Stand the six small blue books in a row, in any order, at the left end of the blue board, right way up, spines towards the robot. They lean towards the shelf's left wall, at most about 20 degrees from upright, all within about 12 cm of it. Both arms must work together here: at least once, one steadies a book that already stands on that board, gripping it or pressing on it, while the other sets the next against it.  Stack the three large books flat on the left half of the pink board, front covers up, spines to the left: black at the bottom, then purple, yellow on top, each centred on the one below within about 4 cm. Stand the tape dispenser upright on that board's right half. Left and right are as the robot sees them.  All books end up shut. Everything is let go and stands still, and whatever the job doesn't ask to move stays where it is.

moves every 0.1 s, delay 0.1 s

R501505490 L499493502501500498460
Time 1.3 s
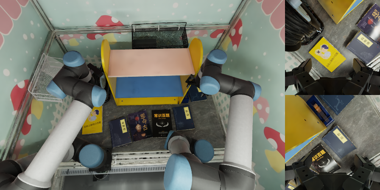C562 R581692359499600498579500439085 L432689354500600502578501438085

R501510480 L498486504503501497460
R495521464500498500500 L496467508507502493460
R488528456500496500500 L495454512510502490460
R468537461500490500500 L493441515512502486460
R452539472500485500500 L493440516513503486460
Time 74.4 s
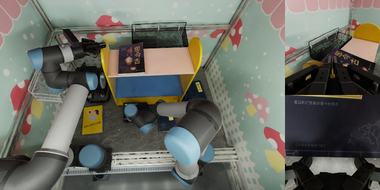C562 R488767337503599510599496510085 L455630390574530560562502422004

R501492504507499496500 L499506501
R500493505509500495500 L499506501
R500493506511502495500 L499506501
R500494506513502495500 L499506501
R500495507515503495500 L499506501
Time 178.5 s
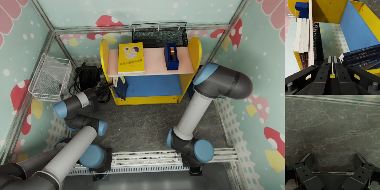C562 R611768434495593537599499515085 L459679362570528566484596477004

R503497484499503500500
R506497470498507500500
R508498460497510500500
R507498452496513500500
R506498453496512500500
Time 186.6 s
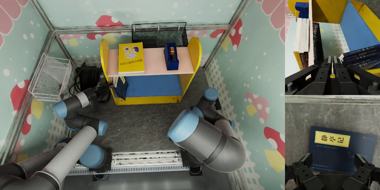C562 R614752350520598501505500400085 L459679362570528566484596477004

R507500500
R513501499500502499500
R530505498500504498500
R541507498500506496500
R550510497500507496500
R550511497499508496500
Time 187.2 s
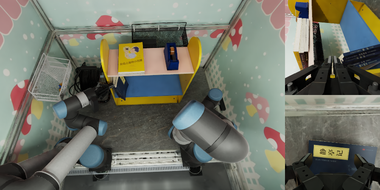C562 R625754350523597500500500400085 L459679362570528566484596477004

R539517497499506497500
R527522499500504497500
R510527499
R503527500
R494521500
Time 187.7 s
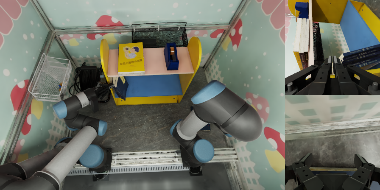C562 R638764350528596499493501400085 L459679362570528566484596477004

R490514501
R482507501499498501500
R478505502499497501500
R473502503499496500500
R471501503500496500500
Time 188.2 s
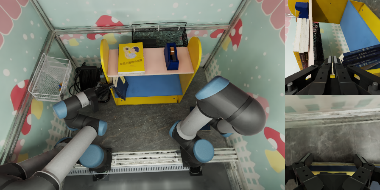C562 R632767350527596498495500400085 L459679362570528566484596477004

R469500504500495500500
R469500504500495500500
R468500504500495500500
R468500503500496500500
R465500502500497500500
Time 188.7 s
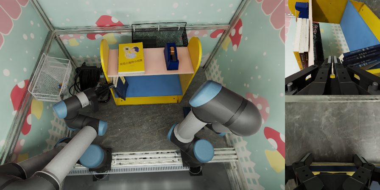C562 R617767352527596501503500400085 L459679362570528566484596477004

R463500501500498500500
R459499500
R457499499
R455500499
R455500499
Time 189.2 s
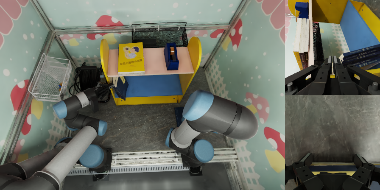C562 R599767351527596501505500400085 L459679362570528566484596477004

R456500499
R456499500
R456499500
R456499501
R456499500
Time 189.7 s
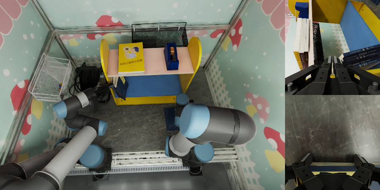C562 R579767350527596501505499400085 L459679362570528566484596477004

R456500500
R456500500
R456500500
R456500500
R455501499
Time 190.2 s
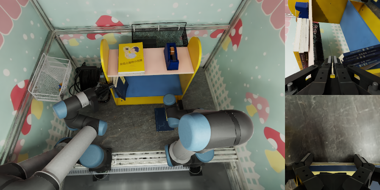C562 R559767349527596501505500400085 L459679362570528566484596477004

R471501500
R487501500
hold
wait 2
R484500500500498500500
R469500501
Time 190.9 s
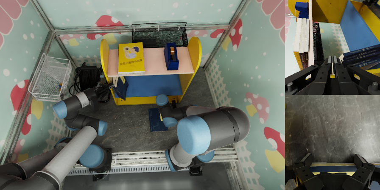C562 R551767349527596501505500400085 L459679362570528566484596477004

R459500508500490500500
R462501515500484500500
R463501518500477500500
R462501518500476500500
R461500515500475500500
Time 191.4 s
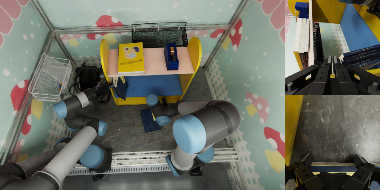C562 R534767354526596508530500404085 L459679362570528566484596477004

R460500513500475500500
R459500508500475500500
R458500506500475499500
R458500502500475499500
R458500500500476500500
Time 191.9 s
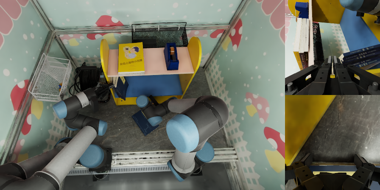C562 R515767357522596517564500423085 L459679362570528566484596477004

R459501496500476500500
R458501493500476500500
R459501489500475500500
R460500487500475500500
R462500484500475500500
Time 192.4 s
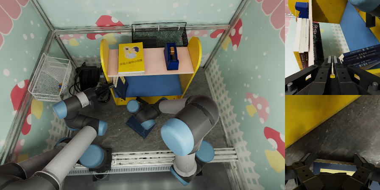C562 R497767353513596524588500452085 L459679362570528566484596477004

R462500481500475500500
R464500477500475500500
R465500475500476500500
R472501478500480500500
R478501481500483500500
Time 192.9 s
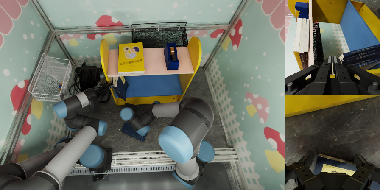C562 R482767343504596527599500487085 L459679362570528566484596477004

R488496490500491500500
R495491496500496500500
R499480500
R499473499
R498474485497503501500
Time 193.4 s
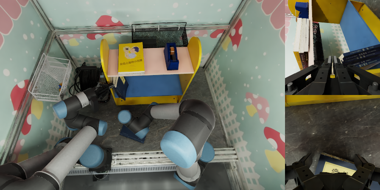C562 R479764340502596527600499495085 L459679362570528566484596477004

R498481471494505502500
R497491452491509503500
R496497444489510503500
R496502437488511503500
R496502437488510503500
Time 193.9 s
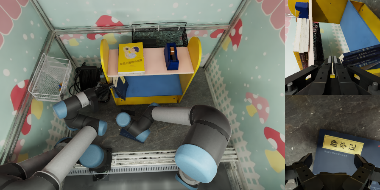C562 R479759321502599513599500483085 L459679362570528566484596477004

R497501443490509503500
R498501451491509502500
R499500467494506501500
R499500477496504501500
R499499490
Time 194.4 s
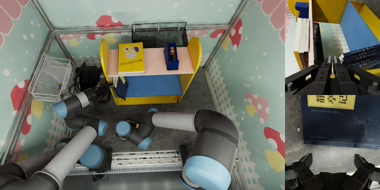C562 R479759302501600501596500472085 L459679362570528566484596477004

R500499495
hold
hold
hold
hold
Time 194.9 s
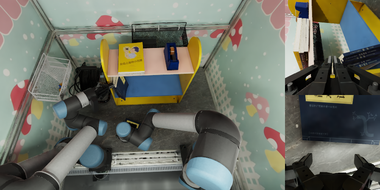C562 R478759300500600500596500471085 L459679362570528566484596477004

hold
R500504500
R500509500500502500500
R500518502500504500500
R500525503500505500500
R502523507500503499500
R504517509
R508509517500498499500
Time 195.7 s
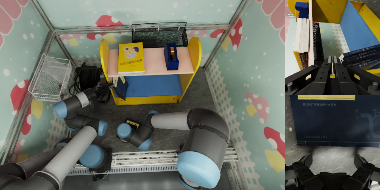C562 R479767302500600500594500467085 L459679362570528566484596477004

R511506522500495500500
R513503527500491500500
R514502528501490500500
R514501529501489500500
R515501529501490500500
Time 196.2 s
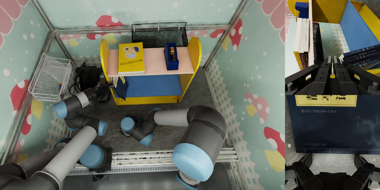C562 R484768313500600501598500478085 L459679362570528566484596477004

R514500529501490499500
R514500530501490499500
R514500530501489500500
R515500530501489500500
R514500529501490500500
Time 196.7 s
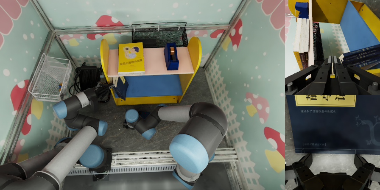C562 R489768326500600502600500495085 L459679362570528566484596477004

R514500530501490500500
R512500527501491500500
R510501524501492500500
R506502516500496500500
R503502512
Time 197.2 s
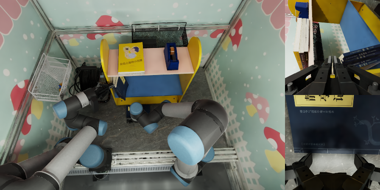C562 R494768337499600504600500508085 L459679362570528566484596477004

R501502507
R500502505
R500502504
R500502503
R501501503
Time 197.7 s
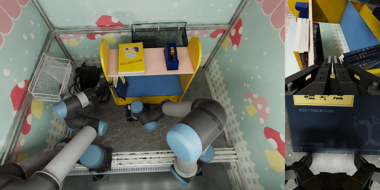C562 R494769338499600503600500508085 L459679362570528566484596477004

R501501503
R501501503
R500501503
R500501503
R500501503
R500501503
R500502504501499499500
R500501503
R500500503503499499500
R500497503504499500500
R500496503505498499500
R500495503504498498500
R500494503504497497500
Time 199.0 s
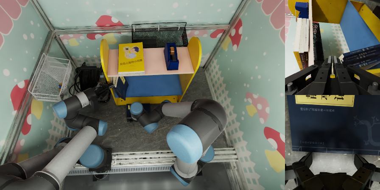C562 R494768338501600507599498510085 L459679362570528566484596477004

R500492504505498497500
R500492504505498497500
R500492505507500496500
R500493506509500496500
R500493507512501495500
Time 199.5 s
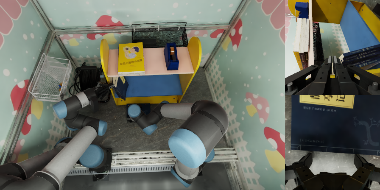C562 R495766338506599515599492512085 L459679362570528566484596477004

R499494508513502495500
R499496508514503495500
R499497507515503496500
R500497507516502497500
R500498507516502498500
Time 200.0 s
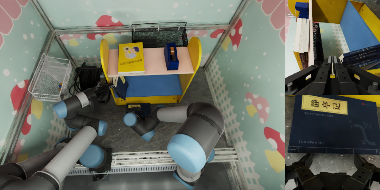C562 R495764340512593533599485507085 L459679362570528566484596477004

R500499507516502499500
R499500506516502499500
R500500505517502498500
R500500505518502498500
R500500504518503498500
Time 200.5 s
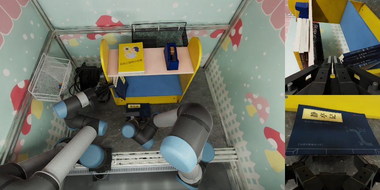C562 R494763342515580558598482499085 L459679362570528566484596477004

R500501502517503498500
R501500501515505497500
R502499500514505496500
R502497501510503491500
R502496501507501486500
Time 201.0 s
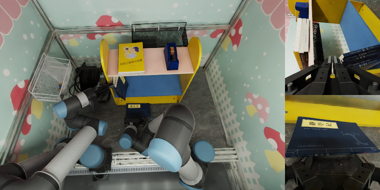C562 R495762343522563574597479488085 L459679362570528566484596477004

R504493502499498477500
R506490502494496472500
R504489508491483470500
R499490513491472472500
R493493513491462473487
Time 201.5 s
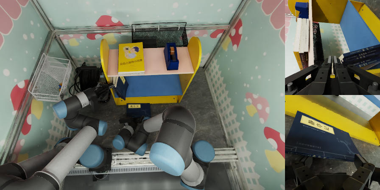C562 R496758345532556577582443507085 L459679362570528566484596477004

R488495510491461472487
R486499505490460471468
R486502503490461471480
R489505500491463474465
R491506499492466476480
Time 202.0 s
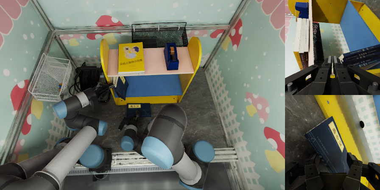C562 R490756347507557582532421553052 L459679362570528566484596477004

R495507498493472480474
R497507498494477482489
R499506498497487490464
R500504498499495496474
R500499499500500500475
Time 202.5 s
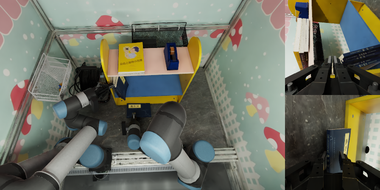C562 R488758346496562578496422562013 L459679362570528566484596477004

R501495501500500500487
R501487504500500499487
R501481505500500500487
R500476507
R500475507499500500490
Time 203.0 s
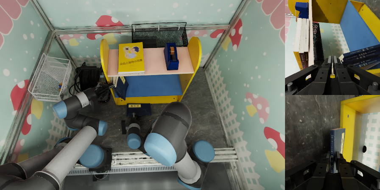C562 R488752347495562578496421562008 L459679362570528566484596477004

R500484505499500499492
R500493502500500500493
R500500501500500500493
R500500501500500500493
hold
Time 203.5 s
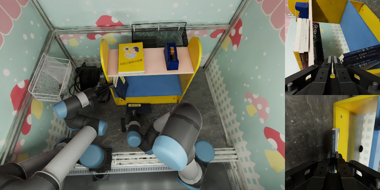C562 R489748348496563578496422562007 L459679362570528566484596477004

hold
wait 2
R500495498502502504493
R499490495503503509493
R498475489506506520493
R497464484508509529493
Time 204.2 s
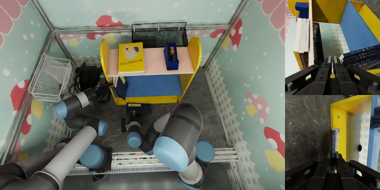C562 R488744347492560580506420560007 L459679362570528566484596477004

R497453481511511536493
R496451481511512538493
R495448484511512539493
R493447487510513539493
R491446492509514539493
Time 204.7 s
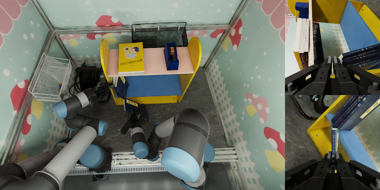C562 R486723339479538590561433542007 L459679362570528566484596477004

R489444495508515539493
R489446500507514538493 L502501501
R489447503507513537493 L504503501
R490457511507511531493 L509506503
R491464516507509527493 L512508503
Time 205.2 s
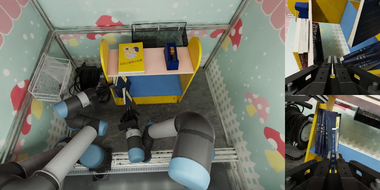C562 R482702339482519597593472523007 L460680363570528566484596477004

R493479527507507519493 L512509504
R494488533506505515493 L509508502
R495500542506503507493 L505507501
R496506546506501503493 L502506500
R497511546506500500493 L500506500
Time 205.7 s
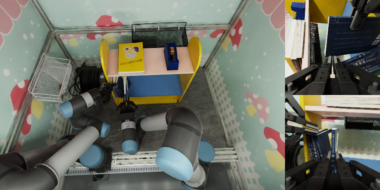C562 R478695355488505599599495512007 L464683364570528566484596477004

R498510541505500500493 L500506500
R499507529503500500493 L500504499
R499505519 L500503500
R499503508
R499502503
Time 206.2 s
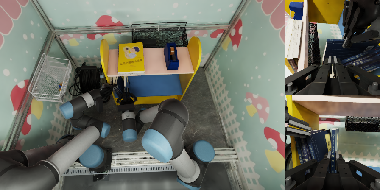C562 R477698367488501599599495512007 L464685364570528566484596477004

hold
hold
L500501499
L500503499
L500503500
hold
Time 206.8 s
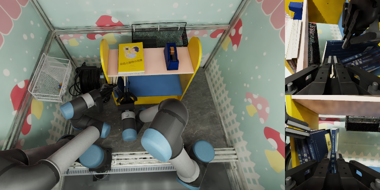C562 R477698367488501599599495512007 L464686364570528566484596477004

hold
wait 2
L500501500
L500502500
L500502500
hold
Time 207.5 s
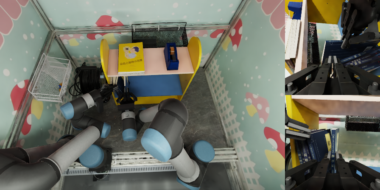C562 R477698367488501599599495512007 L464686364570527566484596477004

hold
hold
L500502500
L500504500
L500503500
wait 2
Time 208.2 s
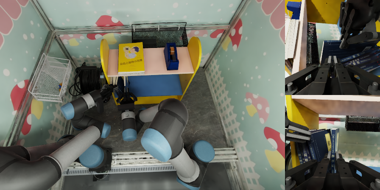C562 R477698367488501599599495512007 L464687364570527566484596477004

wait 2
R500500502 L500499499
R500500503 L500497498
R500501507 L500493498
R501501509 L500489499
R500502511 L501487502
R500501511501500500493 L501487505
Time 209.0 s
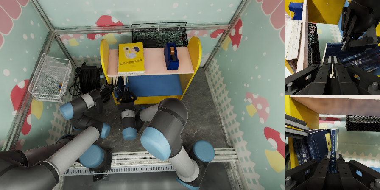C562 R477698370488501599599495512007 L464684364570528566484596477004

R498502508 L501492511500501500496
R497501506 L500495515500502500514
R495501502 L500499517
R495500501 L500499516500502500500
R495501500 L501501511501502500491
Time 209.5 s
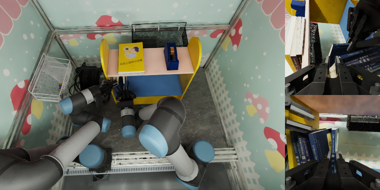C562 R475699372487500599599495513007 L464682369572528564483596477017

R495501500 L500503508500502500486
R497501500 L500504503500500500487
R498500500 L499504502
L500504501
L500504501
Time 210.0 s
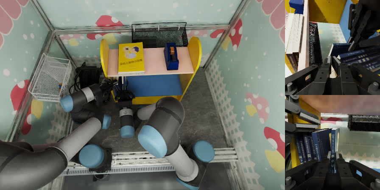C562 R474699372488500599599495512007 L464683371572528563483596478005

L500504501
L499504501
L500504500
L500504500
L500504501
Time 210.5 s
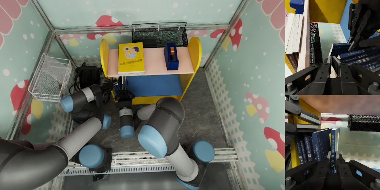C562 R474699372488500599599495512007 L464683371572527564483596479005

L499504501
L499504501
L500504500
L500504500
L500504501
